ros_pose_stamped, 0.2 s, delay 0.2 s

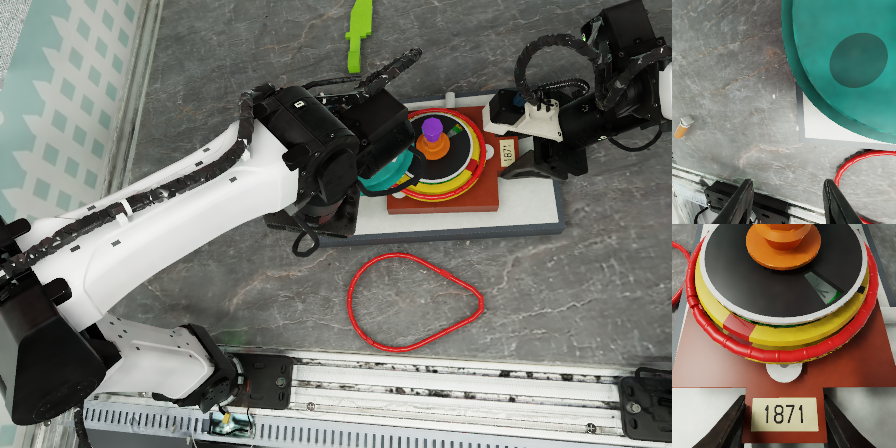R 317 -85 50, -3 71 -71, 100 2 -1, 50. L 205 172 120, 12 31 -94, -5 -95 -32, 46. Camera -1 3 712, 31 21 -93, 7 -98 -20
right_pose: {position: {x: 0.3174, y: -0.0854, z: 0.0503}, orientation: {x: -0.647, y: -0.660, z: -0.263, w: 0.277}}
right_gripper: {position: 0.0498}
left_pose: {position: {x: 0.2046, y: 0.1721, z: 0.1195}, orientation: {x: -0.985, y: 0.035, z: -0.056, w: 0.162}}
left_gripper: {position: 0.0462}

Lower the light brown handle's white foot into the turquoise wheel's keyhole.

right_pose: {position: {x: 0.3174, y: -0.0856, z: 0.0500}, orientation: {x: -0.646, y: -0.661, z: -0.263, w: 0.277}}
right_gripper: {position: 0.0092}
left_pose: {position: {x: 0.1913, y: 0.2193, z: 0.1093}, orientation: {x: -0.962, y: 0.224, z: -0.018, w: 0.159}}
left_gripper: {position: 0.0455}
